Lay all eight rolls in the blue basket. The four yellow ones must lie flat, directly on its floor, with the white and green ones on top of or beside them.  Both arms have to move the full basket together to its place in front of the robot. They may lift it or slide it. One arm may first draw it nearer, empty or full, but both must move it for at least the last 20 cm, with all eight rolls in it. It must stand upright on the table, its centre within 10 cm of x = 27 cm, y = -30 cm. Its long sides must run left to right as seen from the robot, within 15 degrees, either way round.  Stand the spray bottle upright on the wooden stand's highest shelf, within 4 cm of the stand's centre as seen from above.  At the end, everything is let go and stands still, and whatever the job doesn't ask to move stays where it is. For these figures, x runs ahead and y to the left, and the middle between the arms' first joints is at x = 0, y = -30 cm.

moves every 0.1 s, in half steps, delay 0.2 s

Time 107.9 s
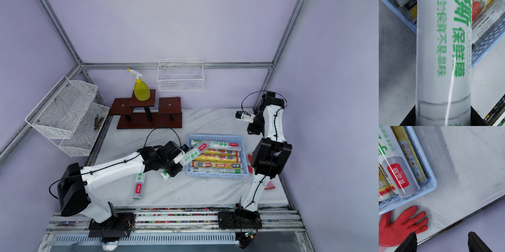C551 R583674386495596526542478588056 L484687336532591527567498426047

R485514487489502512500 L566494511498546496490
R485510487490502510500 L564498507496548498490
R485508487492502510500 L564500507496548498490
R484508491492502510500 L564502505496550498490
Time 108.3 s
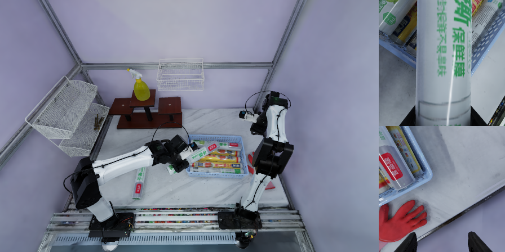C551 R587674385497597525545479587056 L493686340536590522553500415047

R486506493496502508500 L560506503496550498490
R488502497498500506500 L564508503494550498490
R492500500 L570510505492548498490
R494500500 L570514503490546498490
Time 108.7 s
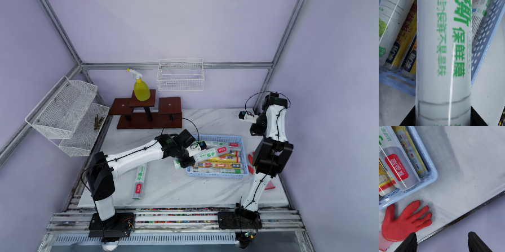C551 R586675384495598522547483587056 L502685344538591516535502406047

R496500502 L562516499490542500490
L549518490488536499490
L533516484488528499490
L527514481488524497490
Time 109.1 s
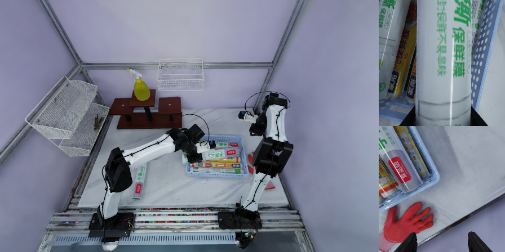C551 R585675383493597521547484587056 L513687349539591509518503402047

L527512483488522497490
L531512485488522495490
L529514485488520495490
L525516483486518495490
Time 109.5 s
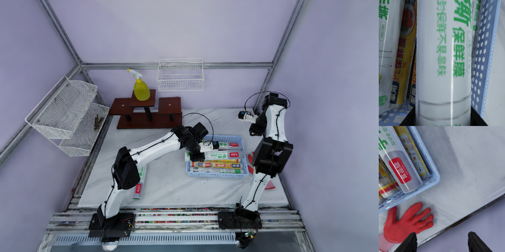C551 R584675383493597521547484587056 L516687350538592506510503400047

L525516481486518495490
L527514483486518495490
L523512481486516495490
L517512479486512495490
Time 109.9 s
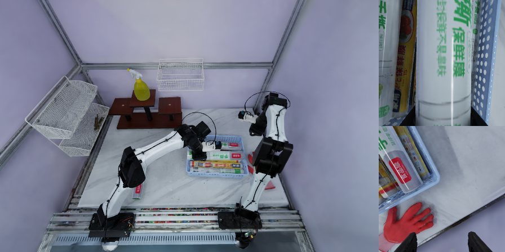C551 R584675383493597521547484587056 L518688352538593504504503400047

L511510474486510495490
L511508476486510493490
L513508479488508493490
L513508479488508493490
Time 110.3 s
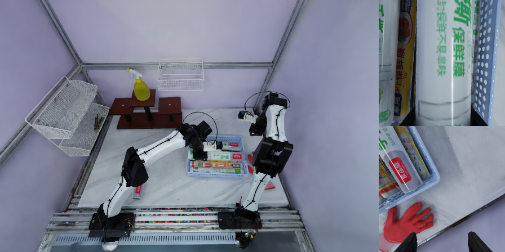C551 R584675384493597521547484587056 L519689352537593503502502400047

L513508481488508493490
L511508484490506496490
L507508488492504498490
L504504494
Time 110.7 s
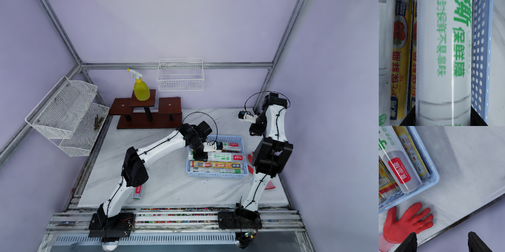C551 R584675384493597522547484587056 L520689350539592499500499400047

hold
L500494500
L500494500
L500496502
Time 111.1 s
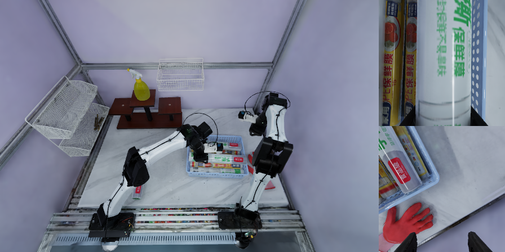C551 R584675384493597522547484587056 L521691349539592496498496400047

hold
hold
hold
hold
hold
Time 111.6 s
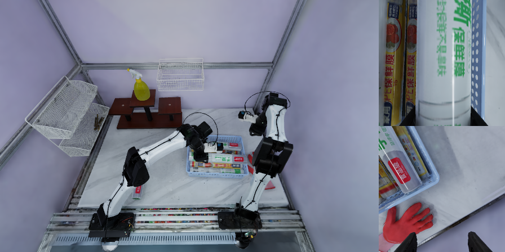C551 R584675384493597522547484587056 L521690349540592496498496400047

L500528500502500498490
L502554500502500496490
L500570500
L504550502504500490490
L518522511509500482490
L512520509509500486490
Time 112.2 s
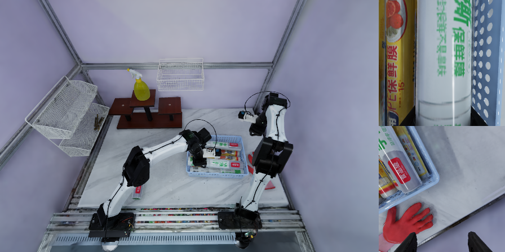C551 R584675384493597522547484587056 L519703348536593493498493400047

L504504504506500490514
L500496502506498496509
L498496502504498496508
L492498498
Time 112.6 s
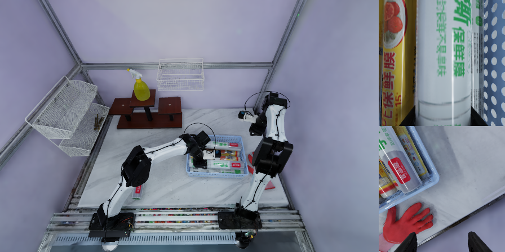C551 R584675384493597522547484587056 L521707349542591495498495400052

L488500495
L486500495
L486456495
L488414495500498500500
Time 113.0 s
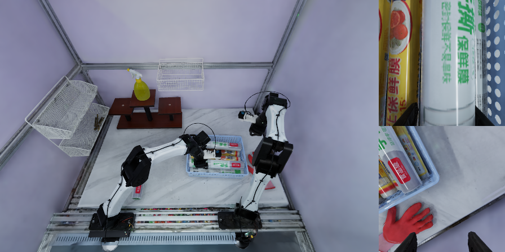C551 R584675384493597522547484587056 L523707349544590496498497400056

L476392495502492496500
L464384494504486492500
L435418487502470494507
L417462484500456500507
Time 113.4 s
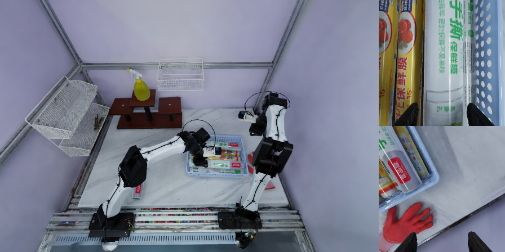C551 R585675384493597521547484587056 L521697349545589497498498400056

L406500490500446502505
L414510504504442500500
L441504515506452498500
L445494519510452494500
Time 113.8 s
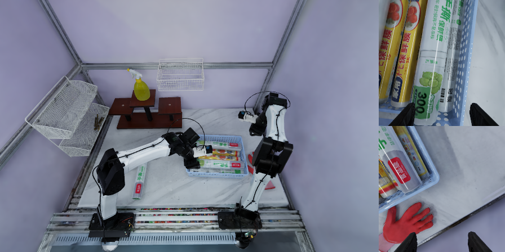C551 R585675384493597521547484587056 L508689342546589504514497401063

L439492519510448492500
L443498513508456496500
L439494513508452496500
L435496515510450494500
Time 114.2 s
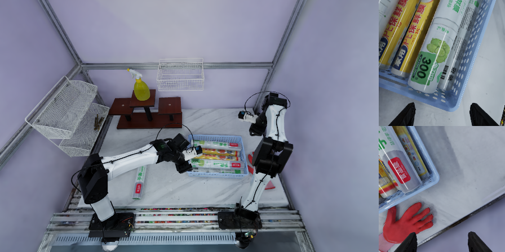C551 R585675384493597521547484587056 L497690340544589514535498406063

L439504511508456498500
L433500511508452498500
L431496513510448496500
L437502511506456498500
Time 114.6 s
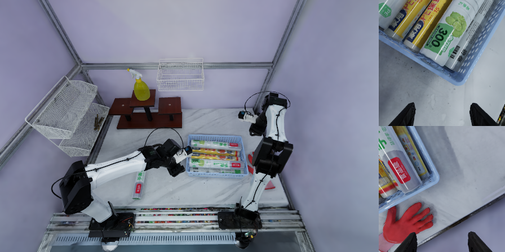C551 R585675384493597521547484587056 L487690339542587525552499414063

L430500509506452498500
L423502510508448498500
L432508507506456500500
L426504507506454500500
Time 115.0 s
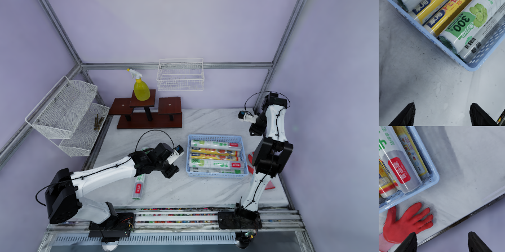C551 R585675384493597521547484587056 L477689337538586534567499426063

L420504506506448500500
L428508505506456502500
L420508502506452502500
L412510502506448502500
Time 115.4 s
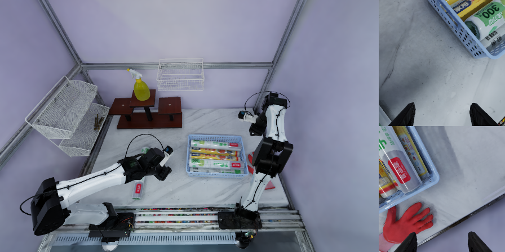C551 R585675384493597521547484587056 L467689335533584543580499440063

L422514500504454504500
L416514498504452506500
L410518498504448506500
L420520498502454506500
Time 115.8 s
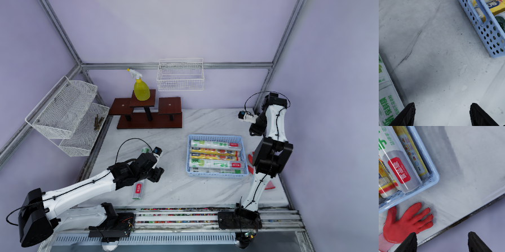C551 R585675384493597521547484587056 L457689334526583550590498457063

L414522496502454506500
L418524496502456506500
L416528494502456508500
L436520497502466508500
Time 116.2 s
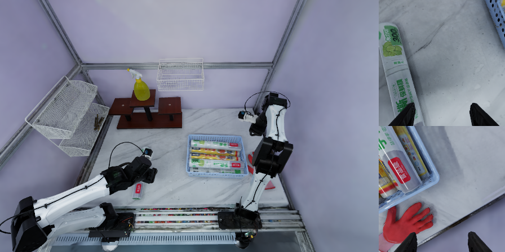C551 R585675384493597521547484587056 L447691332517582555597497474063

L444518499504470508500
L448518500504472508500
L448518500504472508500
L452516500502476508500
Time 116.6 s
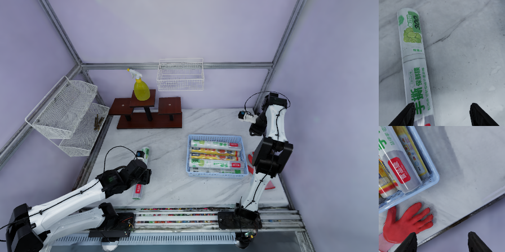C551 R585675384493597521547484587056 L440694331510582557599496488063

L456514502502478510500
L458514500502480510500
L460514500502482510500
L460512500502482510500
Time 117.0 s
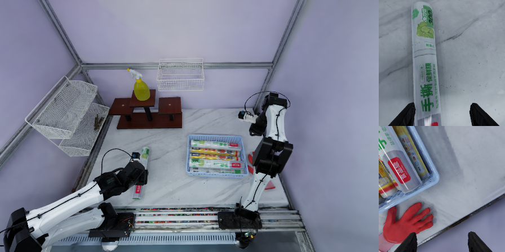C551 R585675384493597521547484587056 L436695330506582558600495496063

L460512500502482510500
L468510500502484510500
L472508501502488510500
L476506503502490510500
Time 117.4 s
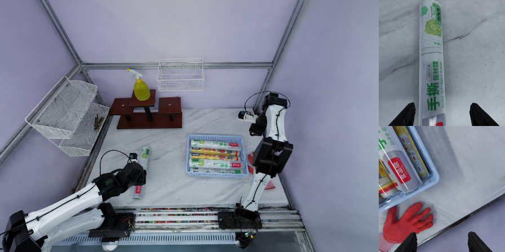C551 R585675384493597521547484587056 L433696330504581558600495501063

L476506503501490512500
L478506503501490512500
L478508503499492512500
L482508501500494510500
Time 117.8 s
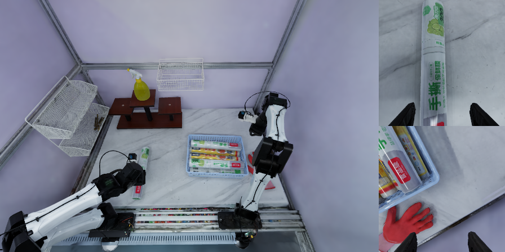C551 R585675384493597521547484587056 L433696330503581558600495502063

L486506499500496508500
L492504500
L496502500
hold
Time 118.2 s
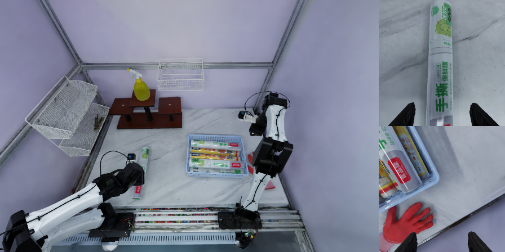C551 R585675384493597521547484587056 L430697330498581559600499505063

hold
hold
L502530492490500498500
L503560486478500497500
L505566484476500495500
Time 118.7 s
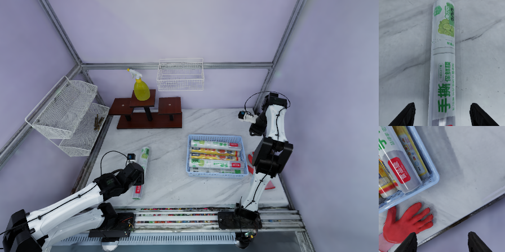C551 R585675384493597521547484587056 L430697330496581559600500506063

L513566489478500491500
L520566493480502489500
L522566499485502487500
L522566503485502487500
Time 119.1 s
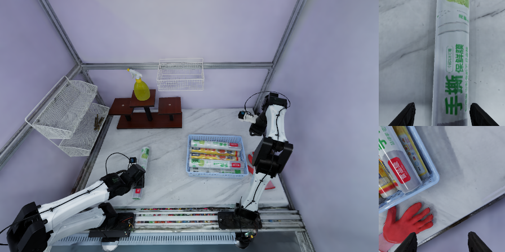C551 R585675384493597521547484587056 L427709327492588547600505508063

L522540505493504488500
L524516509499506488500
L524498511503506488460
L518498507502506490460
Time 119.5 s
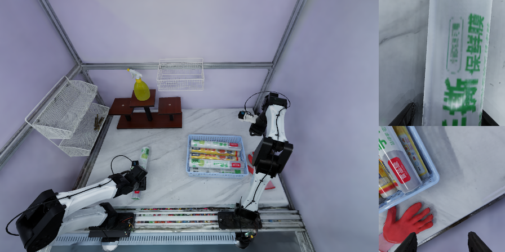C551 R585675384493597521547484587056 L427718326492592539599504510063

L512498503500506494460
L512498503500504494460
L512498503500504494460
L512470503500504494490
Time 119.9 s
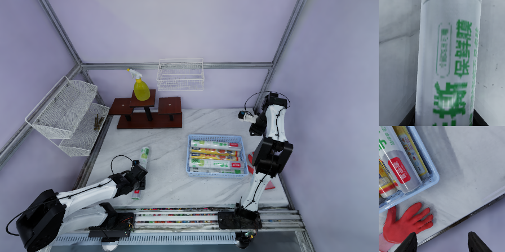C551 R585675384493597521547484587056 L428718327494591540600502509048

L512442503500504494490
L510408504
L508384510
L504374510508500500490
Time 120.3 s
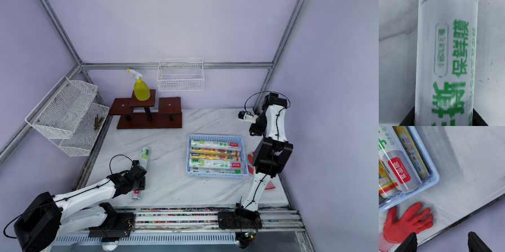C551 R585675384493597521547484587056 L429715325497592538600500507047

L496378504506500504490
L488418497504498506490
L488452497502498506490
L488476497502498506490
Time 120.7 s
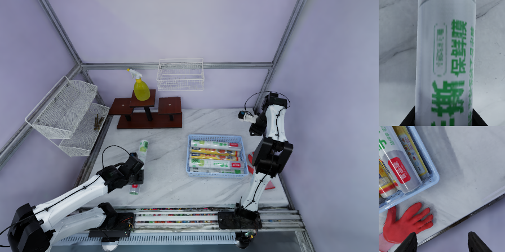C551 R585675384493597521547484587056 L431698328500591541600496507047

L492478502506498504490
L500476510508498502490
L501474514510498500490
L501474516510498500490
